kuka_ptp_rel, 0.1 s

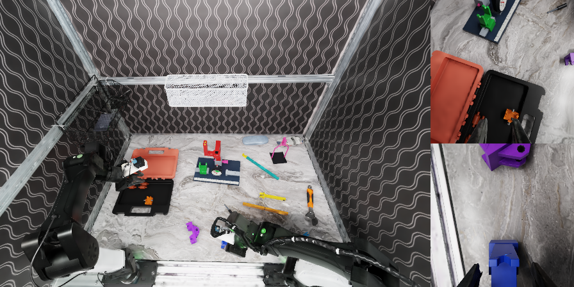R joints 61 66 29 -25 -8 -15, 106 -69 58, 11 47 -87, 98 -21 1, 51. L joints 17 83 77 -72 38 84, 296 287 222, 33 -54 -78, -92 -36 -14, 27. Camera -82 -44 870, 66 4 -75, 3 -100 -3

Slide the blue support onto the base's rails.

R: PTP_REL {A1 0.08, A2 0.62, A3 -0.16, A4 0.55, A5 0.00, A6 0.08}
R: GRIP(51.5)
L: GRIP(26.7)
